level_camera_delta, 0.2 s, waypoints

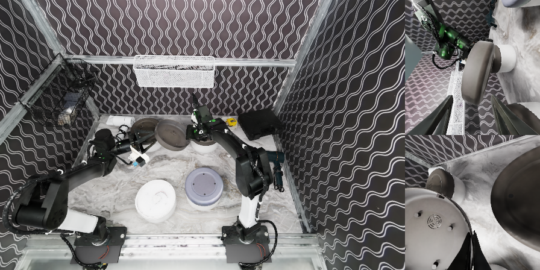R -48 718 565, -50 78 38, 86 47 19, 4. L -209 648 496, 90 6 44, -8 100 2, 64. Camera 885, 2 78 62, 100 -3 0

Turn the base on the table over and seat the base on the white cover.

R500500500500500500496 L508498507506498502501
